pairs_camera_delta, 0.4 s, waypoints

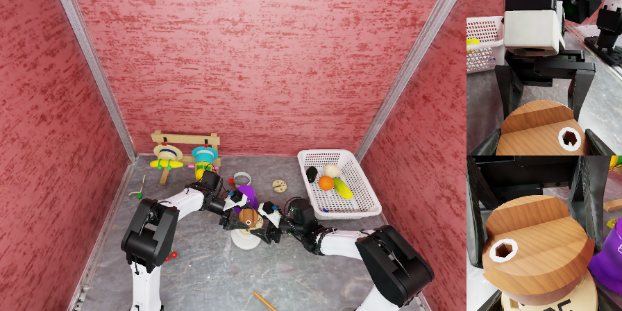R 85 248 854, -88 4 48, 34 -66 67, 66. L 51 220 831, 93 37 6, -24 69 -68, 68. Camera 888, 2 -69 -72

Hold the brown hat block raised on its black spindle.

R: position x=-12 y=-1 z=+1 rotation rx=-0.1 ry=+0.8 rz=+0.8 grip=-13 | L: position x=+0 y=+1 z=+0 rotation rx=-0.1 ry=+0.0 rz=+0.1 grip=-4
